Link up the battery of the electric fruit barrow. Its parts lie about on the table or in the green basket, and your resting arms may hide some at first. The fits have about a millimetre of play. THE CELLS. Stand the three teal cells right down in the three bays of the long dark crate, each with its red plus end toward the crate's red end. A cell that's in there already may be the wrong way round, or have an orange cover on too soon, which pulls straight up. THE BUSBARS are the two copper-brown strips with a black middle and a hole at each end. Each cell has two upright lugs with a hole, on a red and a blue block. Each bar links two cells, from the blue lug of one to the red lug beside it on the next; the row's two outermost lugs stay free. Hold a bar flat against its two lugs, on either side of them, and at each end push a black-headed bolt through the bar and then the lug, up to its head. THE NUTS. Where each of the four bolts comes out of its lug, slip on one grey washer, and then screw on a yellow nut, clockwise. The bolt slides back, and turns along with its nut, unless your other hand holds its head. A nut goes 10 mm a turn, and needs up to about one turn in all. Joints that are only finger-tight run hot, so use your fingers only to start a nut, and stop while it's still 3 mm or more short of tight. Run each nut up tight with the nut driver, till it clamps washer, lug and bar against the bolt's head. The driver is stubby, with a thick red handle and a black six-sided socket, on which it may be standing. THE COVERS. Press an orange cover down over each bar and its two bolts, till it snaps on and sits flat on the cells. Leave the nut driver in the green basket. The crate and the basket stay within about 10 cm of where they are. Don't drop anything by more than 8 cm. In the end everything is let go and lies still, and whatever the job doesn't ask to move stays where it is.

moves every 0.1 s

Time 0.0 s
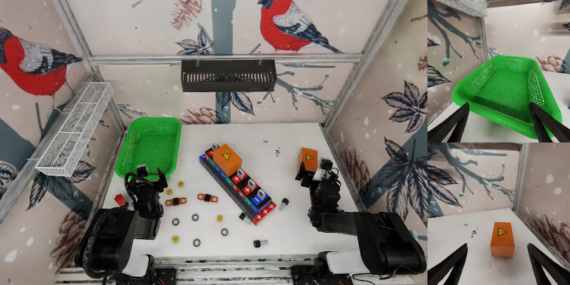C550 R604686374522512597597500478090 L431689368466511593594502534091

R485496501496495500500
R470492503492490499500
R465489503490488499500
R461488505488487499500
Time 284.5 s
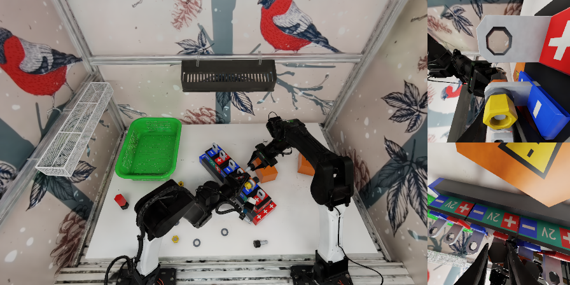C550 R539692374438577484558531425026 L535688361580501561499600500031

R497492501502498502490
R497492501502498502490
R498493501502498502490
R498496500
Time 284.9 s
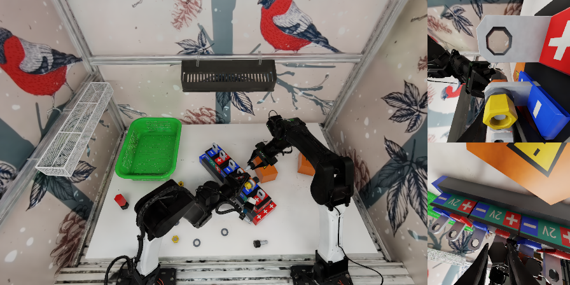C550 R539690375438577485559533426026 L535688361580501561499600500031

R498498499
hold
hold
hold
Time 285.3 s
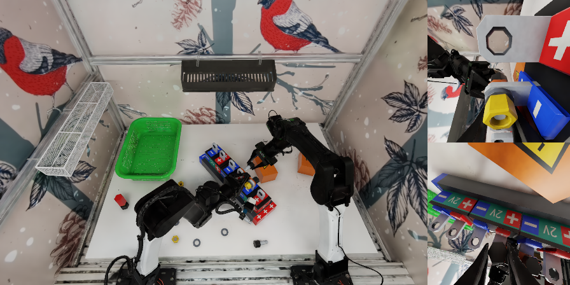C550 R538690374437576484559534427026 L535688361580501561499600500031

hold
hold
R500500501
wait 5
R499500501
R498500501500501500490
R497500500
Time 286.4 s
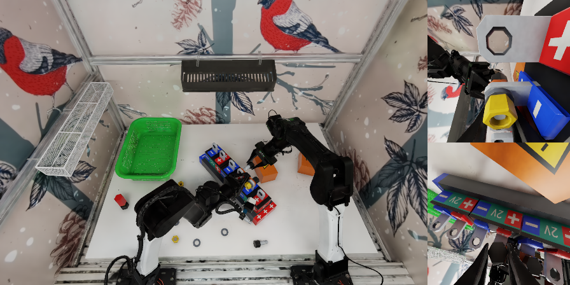C550 R538690375437576485559534427026 L535688361580501561499600500031

R496500499
R497501499
R497503500
R498503500
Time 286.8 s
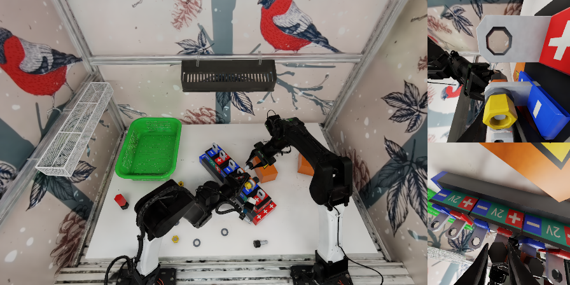C550 R537690375437576484560534427026 L535688361580501561499600500031

R498502499
R498500497499502499490
R499498496498503499490
R498497497498504499490
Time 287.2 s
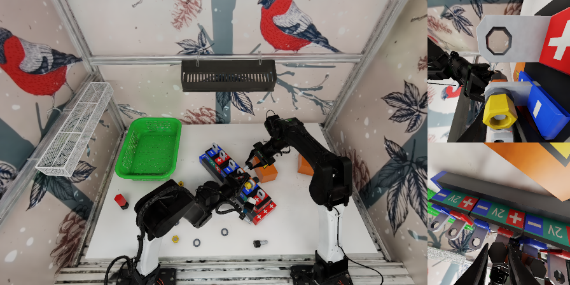C550 R536690374437576484559534427026 L535688361580501561499600500031

R498497497498504499490
R497500497501500500490
R497502497505496501490
R496501496504497501490
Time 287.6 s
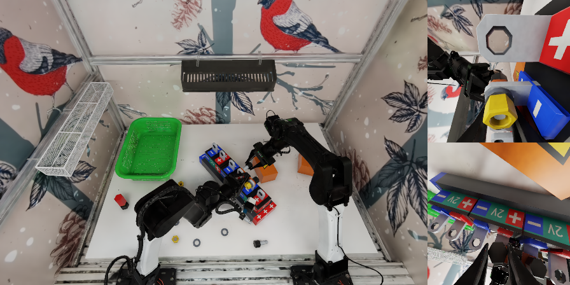C550 R536690374437576484559533426026 L535688361580501561499600499031

R495501495503498500490
R493499493500501500490
R491498492498504499490
R489499490500501500490
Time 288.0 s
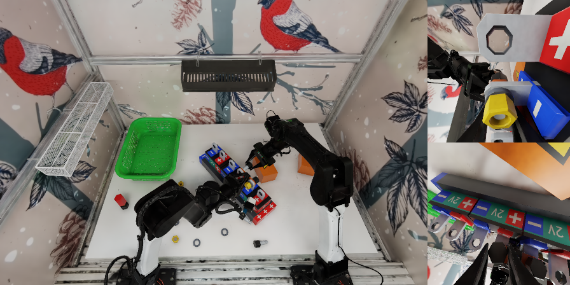C550 R536690374437576485558533425026 L534688361579501561499600499031

R487500489503496500490
R486500489505494501490
R500500500500500500490
R500500500500500500490
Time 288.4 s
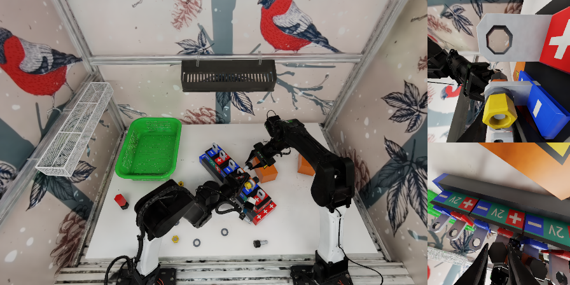C550 R536690374437577486557534426026 L534688361579501561499600499031

hold
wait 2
R502499500 L501498500
R504498500 L502497500
R504497501 L502496500
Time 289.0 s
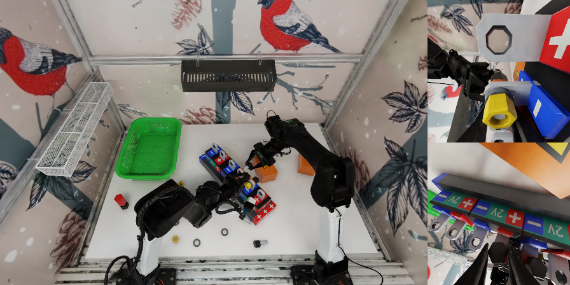C550 R536690374437577486558533425026 L534688361579501561499600500032

R503497501 L502496500
R504499501 L503497499
R505500500 L504498497
R505502501 L503499498
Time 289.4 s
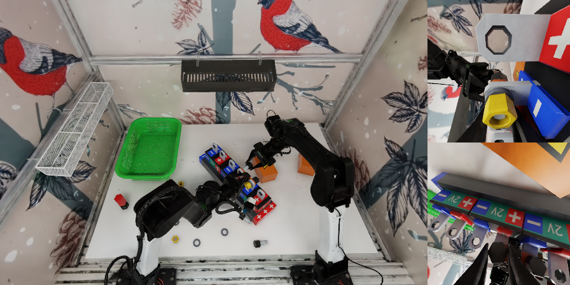C550 R536689374437577485558533426026 L534688361579502561498600500031

R504503500 L502501499
R502504500 L500502501
R500505501 L499502503
R500504501 L498501504
R499503502 L498501504
R499502502 L500499502
R500500502 L500497502
R501500502 L501498501
R503500502 L503498499
R503500501 L503499499
R503500501 L503499499
R503500501
R503500501 L501498501
R503500501 L501498501
R503500501
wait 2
R498500498 L501499501
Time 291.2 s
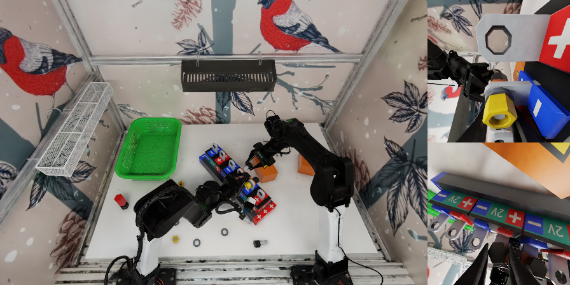C550 R536690374437576485558533426026 L534688361580502561498600500032

R496500496 L501498501
R496499497 L501499501
R498499498 L501498501
R497498497 L501498501
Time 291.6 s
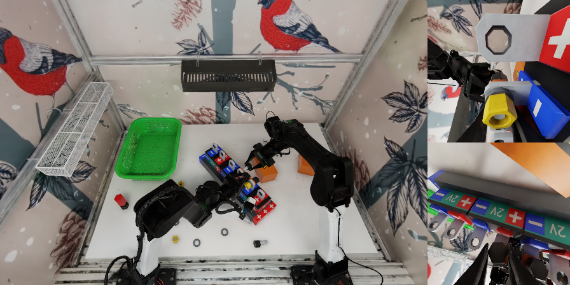C550 R536690373436575484558534425026 L534688361580502561498600500031

R495498496 L501498501
R493498495 L501498501
R491498494499503497490 L501498501
R490498492496506497490
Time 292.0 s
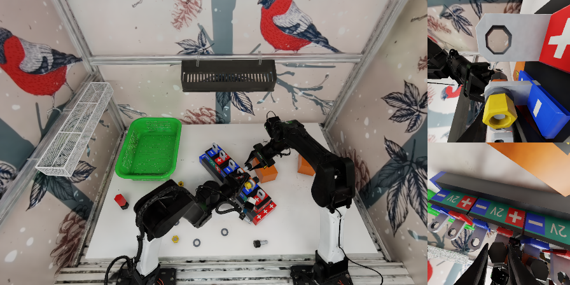C550 R536690373436575486556533424026 L534688361579502561498600500032

R488499491502499498490 L501498501
R487499491509490500490
R486499490503495499490
R485500489496503498490
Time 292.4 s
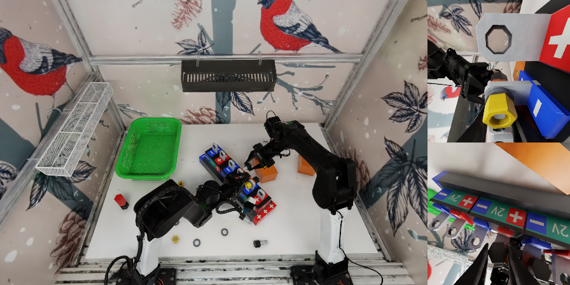C550 R535690373436576488556535425026 L535688362579502561498600500032

R500500500500500500490
R500500500500500500490
hold
hold
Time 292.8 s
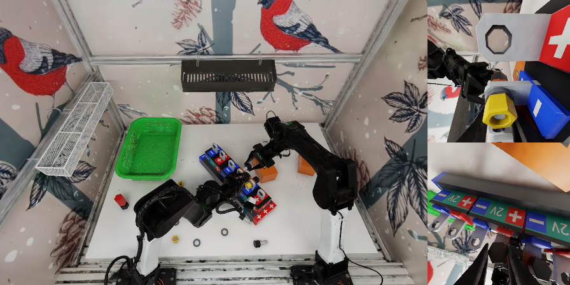C550 R535690373436576488555534424026 L535688362579502561498600500032

hold
R501499501 L500498500
R504498502 L500497500
R503498502 L500496500
R502497501 L500495500
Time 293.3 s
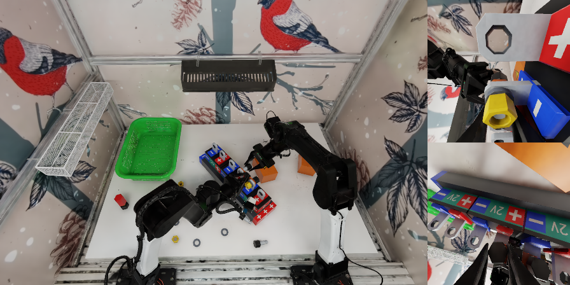C550 R535689372436576487556534425026 L535688362579502561498600499032

R502498500 L501496499
R502499500 L502497498
R502500500 L502499498
R502502500 L501500499
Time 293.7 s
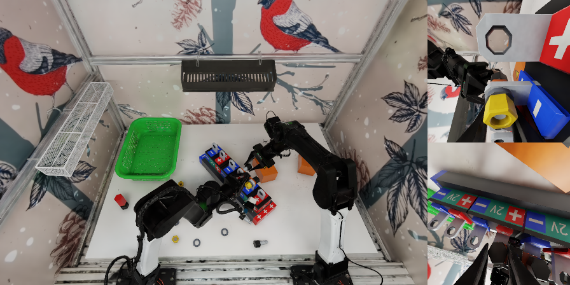C550 R535689372436576487556535425026 L535688362579502561498600499032

R500503501 L499501500
R499504501 L498501502
R498503502 L497501503
R497502502 L497500504
R498500502 L498498502
R499499503 L499496502
R501499503 L500497500
R502499503 L502498498
R502499503 L501497498
R501499502 L501498499
L499498500
L499497500
L499498500
L499498500
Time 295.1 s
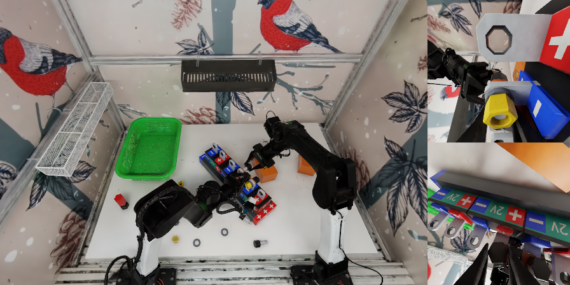C550 R535689373436576487556534425026 L535688362579502561498600499032

L499498500
L499498500
L500498500
L500498500
L500498499
L500498499
L501498499
L501498499
L501498499
L500498499
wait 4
R498500499
R495500497
R494500496
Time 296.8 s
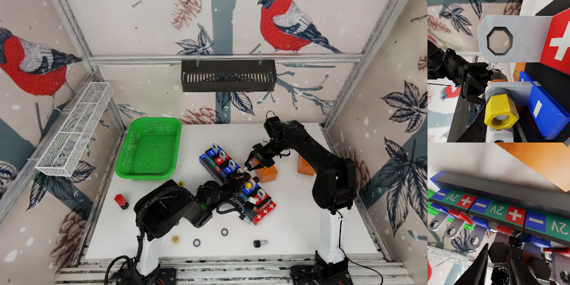C550 R535689373437576487556533424026 L535688361579502561498600499032

R494500496
R493500495
R492500494
R491500493499502500490
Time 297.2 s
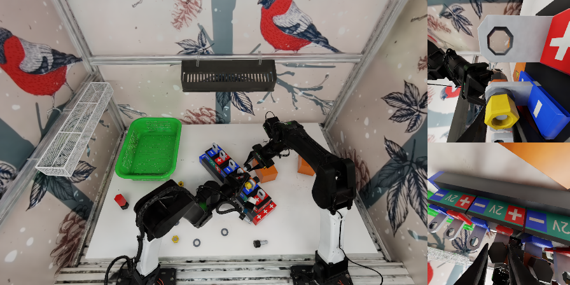C550 R534690372437576486555532423026 L535688361579502561498600499032

R491499493497505499490
R491499493503498500490
R490499493511490502490
R489498493506495501490
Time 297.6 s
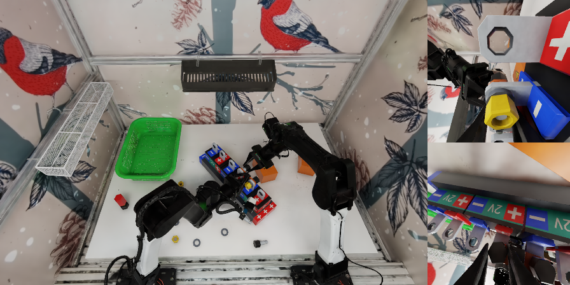C550 R534690371436576486554531422026 L535688361579502561498600499032

R489499492499503499490
R488499491500501499490
R489499492504497500490
R488499491506495501490
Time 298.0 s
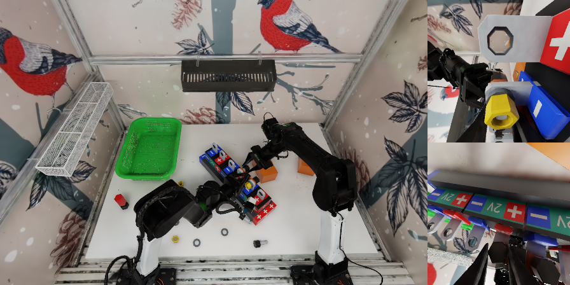C550 R533690370436576486553530421026 L535688361579502561498600499032

R487499490505496501490
R487500491504496501490
R487500491503496500490
R489499492503496500490
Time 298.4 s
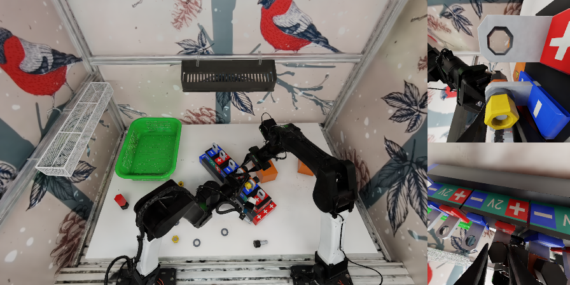C550 R531690369436576486554532422026 L535688361579502561498600499032

R500500500500500500490
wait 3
R498500500499501500490 L500499501500500500517
R497500499498503500490 L500499501500500500517
R497500499501499500490 L501499500500500500515
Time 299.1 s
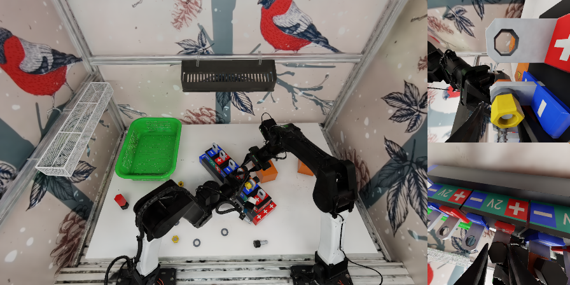C550 R531690369436576486554531421026 L535687361580500560499600501047

R496501498504495501490 L500504501
R496501498503497501490 L500504502
R496501498501499500490 L499504502
R496501497 L500504501
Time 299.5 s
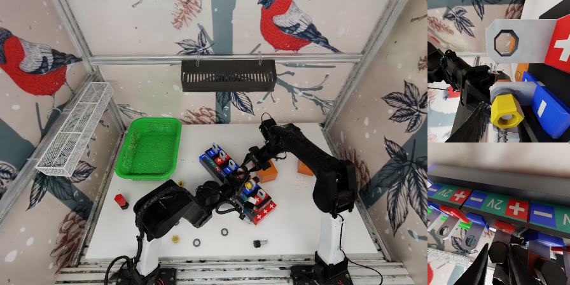C550 R531690369436576487554531422026 L535687361580500560499600501047

R496501497 L500504501
R496501497 L500504502
R496501497 L500504502
R496501497 L500504501
R496501497 L500504501
R496501497 L500503501
R496501497 L500503501
R496501497 L500504500
R496501497 L500504500
R496501498 L500503500
R496501498 L499504500
R496501497 L499503500
R496501498 L499503500
R496501498 L500503500
R496501497 L500503500
R496501497 L499503500
R496501497 L499503500
R496501497 L499503500
R496501498 L500503500
R496501497 L500503500
R496501497 L499503500
R496501497 L499503500
R496501497 L499503500
R496501497 L500503500
R496501498 L491503496
R496501497 L483503493
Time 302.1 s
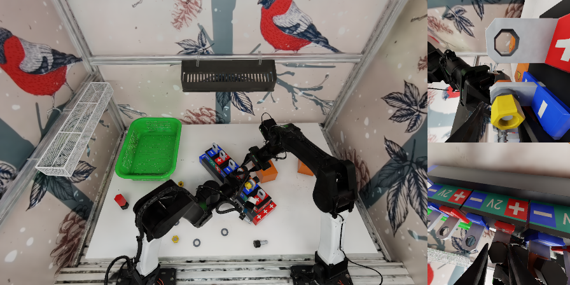C550 R531690369436576486554531421026 L534687361580501560499600500047

R496501497 L476503488
R496501497 L475501486
R496501497 L476498485
R496501498 L478487485504502496500
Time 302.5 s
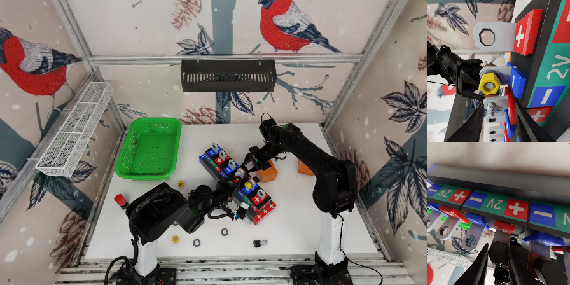C550 R531690369436576486554531421026 L526691357578507562495600495046

R496501498 L478487483502502497500
R496501497 L480487481500502498500
R496501498 L484483478496502499500
R496501498 L487480476492502500500
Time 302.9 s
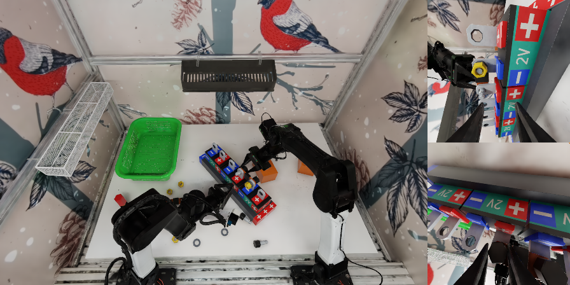C550 R531690369436576486554531421026 L518695351577517562489598486046

R496501498 L487485476487501503500
R496501498 L486495476483500506500
R496501497 L485506475479499509500
R496501497 L485514474477499512500
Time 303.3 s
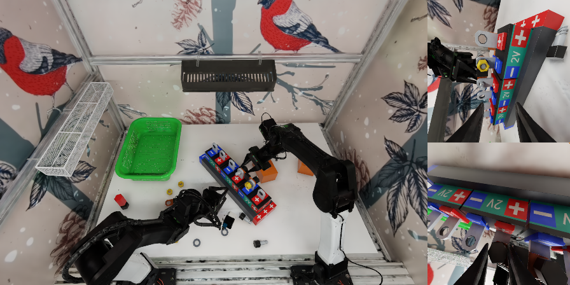C550 R531690369437576486554531421026 L512693344573534559482593469046

R496501498 L485515474477498513500
R496501498 L486511475478498512500
R496501498 L487505477480497511500
R496501497 L486504477480497511500
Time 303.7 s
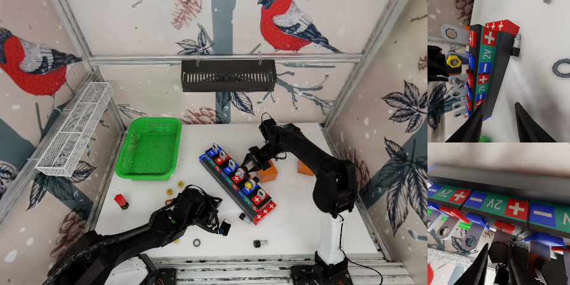C550 R531690369437576486554531421026 L505701335563560550469578445046

R496501498 L487503477481497512500
R496501498 L487502477482497512500
R496501498 L487501476483497512500
R496501498 L487501477483496513500
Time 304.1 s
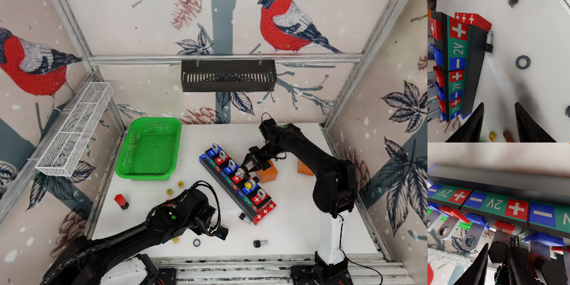C550 R531690369437576486554531421026 L498706327547580536459556428046

R496501498 L487500477484496513500
R496501497 L488500478484496513500
R497501498 L487504478484496514500
R496501498 L487506478485497515500
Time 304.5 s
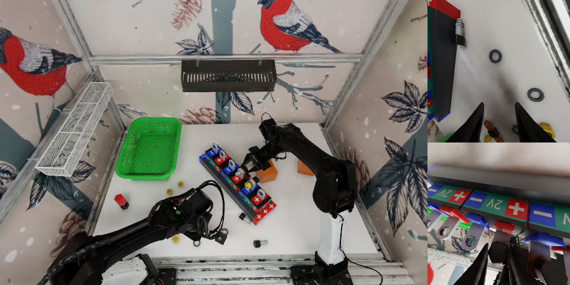C550 R531690369437576486554531421026 L491709318528594521454532418046

R496501497 L489504479487498515500
R496501498 L492502482489498513500
R496501498 L496500487492498509500
R496501498 L498499491494499506500
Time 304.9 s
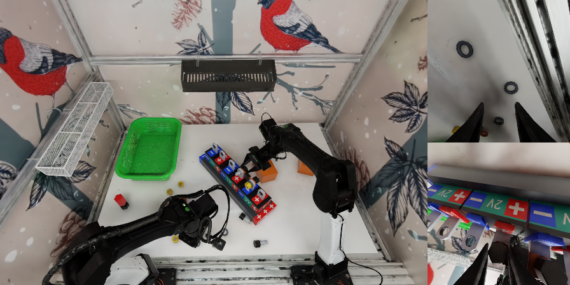C550 R531690369437576486554531421026 L485712311509599508452512413046

R496501498 L502498494496499504500
R496501498 L505497496497500502500
R496501498 L508497498499500501500
R496501498 L509497499499501500500
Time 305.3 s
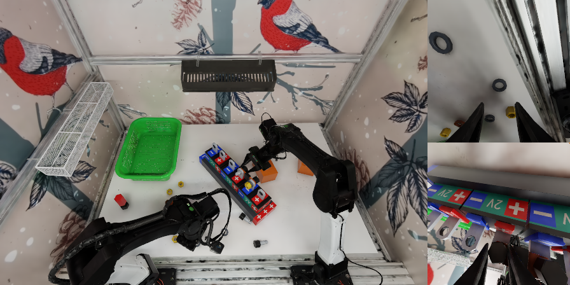C550 R531690369437576486554531421026 L482713308500600502452502412046

R496501498 L510497500499501499500
R496501498 L510497500499501499500
R496501498 L511496502
R496501498 L513496503501501496500
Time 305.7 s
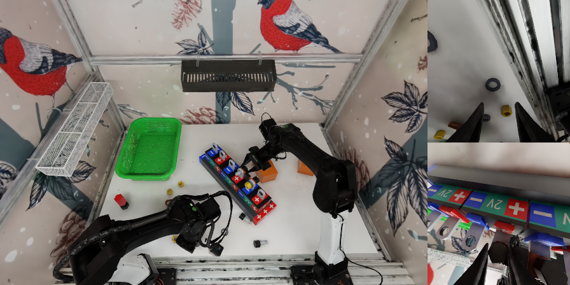C550 R531690369437576486554531421026 L480713306494600499452497412046

R496501498 L515496505502501494500
R496501498 L516496506502501494500
R496501497 L517496506502501494500
R496501498 L517496506502501493500
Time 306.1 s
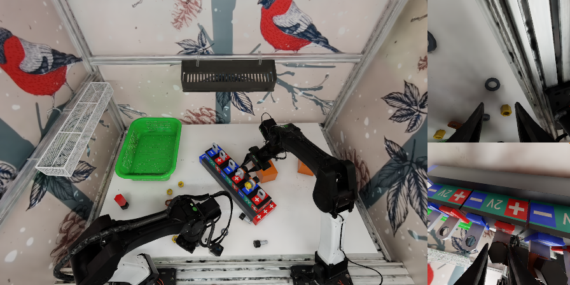C550 R531690369437576486554531421026 L481713306494600500452497412046

R496501498 L515496506502501494500
R496501498 L512497504501501495500
R496501498 L509498502500500496500
R496501498 L506500500500500497500
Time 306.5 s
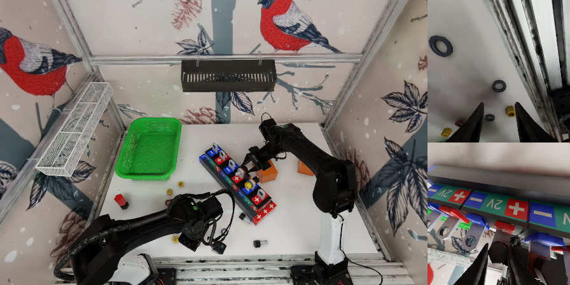C550 R531690369437576486554531421026 L484712308498600501452501412047

R496501498 L503501499
R496501498
R496501498
R496501498 L498501499
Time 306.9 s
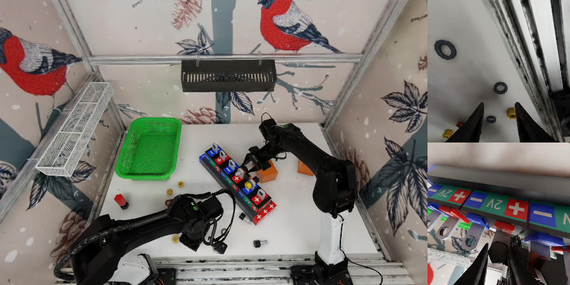C550 R531690369437576486554531421026 L485712308500600501452501412047

R497501498 L498501499
R496501498 L498501499
R496501498 L498501499
R496501498 L498501499
R496501498 L498501499
R497501498 L498501499
R496501498 L498501499
R496501498 L498501499
R496501497 L498500499
R496501498
R496501498
R496501498
R496501498 L500508500499498500500
R496501498 L501514500499495499500
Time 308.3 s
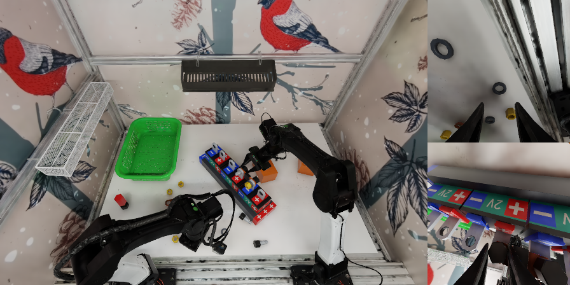C550 R531690369437576487554531421026 L484713307499600501452500412047

R496501498 L502517500499494499500
R496501498 L505516502500495499500
R496501498 L507513503501497498500
R496501498 L506511504501498498500
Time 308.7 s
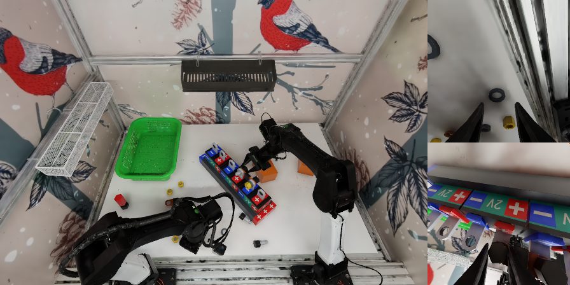C550 R531690369437576487554531421026 L483718307498600500456499410047

R496501498 L505511503
R496501498 L505511503
R496501498 L505511503
R496501498 L504509503
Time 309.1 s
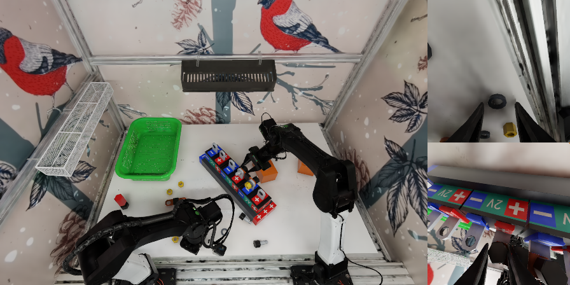C550 R531690369437576487554531421026 L484721307499600500457499410047

R496501498 L504506503
R496501498 L504504502
R496501498 L504503502
R496501498 L503502502
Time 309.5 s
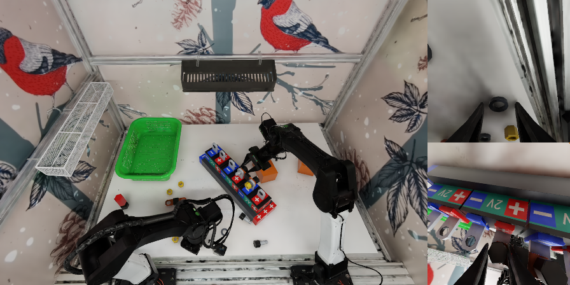C550 R531690369437576487554531421026 L484721307500600501457500410047

R496501498 L502502501
R496501498 L502502501
R496501498 L502502501
R496501498 L501501501
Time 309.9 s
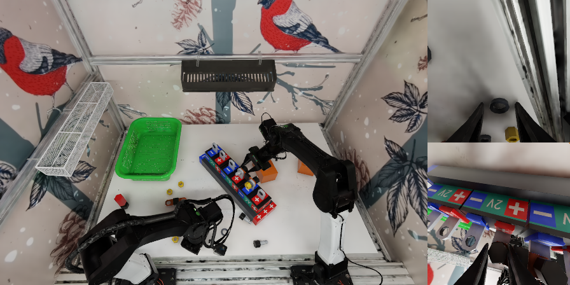C550 R531690369437576487554531421026 L484722307500600501457500410047

R497501498
R497501498
R496501497 L500500500500500499460
R496501498 L500500500500500499460
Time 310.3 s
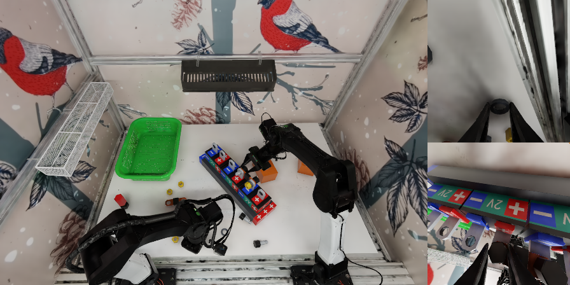C550 R531690369437576487554531421026 L485722307500600501457501410029

R496501498 L500500500500500500473
R496501498 L500500500500500500472
R496501498 L500500500500500500472
R496501498
R496501497
R496501498
R497501498
R497501498
R496501498
R496501498
R496501498
R497501498 L500486501500499499490
R496501498 L500472503500498498490
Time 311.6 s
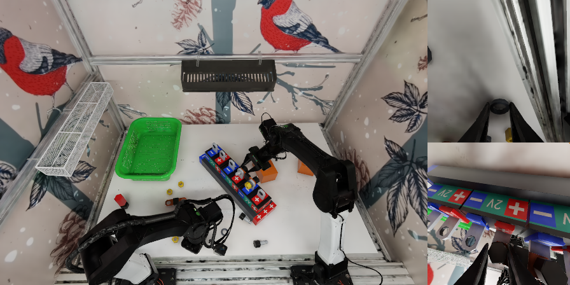C550 R531690369437576487554531421026 L484721307500600500457500410029

R496501498 L505467510503493492490
R496501498 L513466519507489486490
R496501498 L514474523509487483490
R496501498 L517480524509486481490
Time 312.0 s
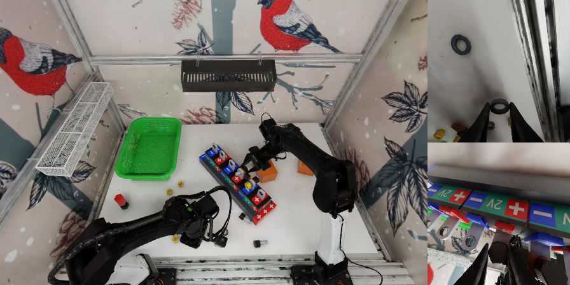C550 R531690369437576487554531421026 L486713311511599506466510406029

R496501498 L519482527510486479490
R496501498 L520483528510486478490
R496501498 L522482529511487477490
R496501498 L524480531512487476490
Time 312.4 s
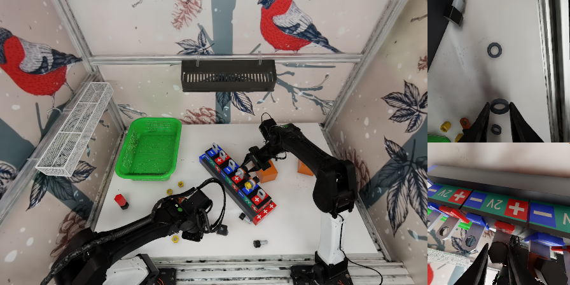C550 R531690369437576487554531421026 L490710318528595517482523404029

R496501498 L525479532513488475490
R496501498 L526477534514488474490
R497501498 L527475536515489473490
R496501498 L528472537515490472490
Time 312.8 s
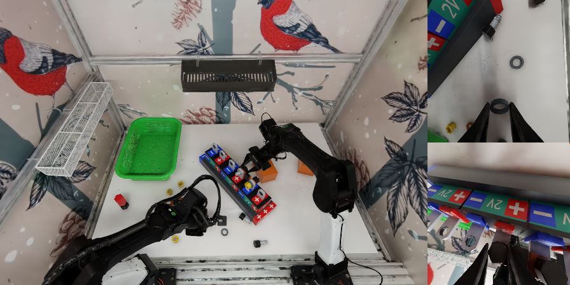C550 R531690369437576487554531421026 L495708325543585530498534406029

R496501498 L529469539516490472490
R496501498 L529466539517491471490
R496501498 L529464539518492470490
R497501498 L528464540518493470490
